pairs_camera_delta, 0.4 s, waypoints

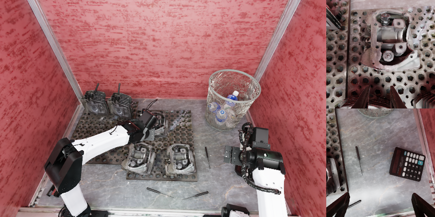R 317 203 728, 11 24 96, 98 15 -15, 90. L -84 123 897, 8 10 99, 99 5 -9, 27. Camera 882, 0 -67 -74

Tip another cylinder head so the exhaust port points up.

R: position x=+0 y=+0 z=+0 grip=+1 | L: position x=-4 y=+13 z=+10 rotation rx=-1.8 ry=-2.4 rz=+0.7 grip=-1
